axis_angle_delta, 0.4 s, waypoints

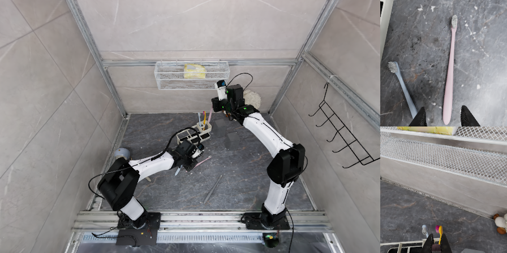R 521 -68 328, 81 42 -40, 43 -90 -7, 9. L 280 51 81, 36 -35 -87, -79 -61 -8, 33. Camera -135 56 877, 65 1 -76, 0 -100 -1

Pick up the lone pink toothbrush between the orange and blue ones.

right position: 0.9 0.4 -1.4; rotation: 0.44 0.90 -0.05 0.7; gripper: 0.0
left position: -0.2 -0.1 -1.3; rotation: 0.20 0.83 -0.52 8.0; gripper: 3.4
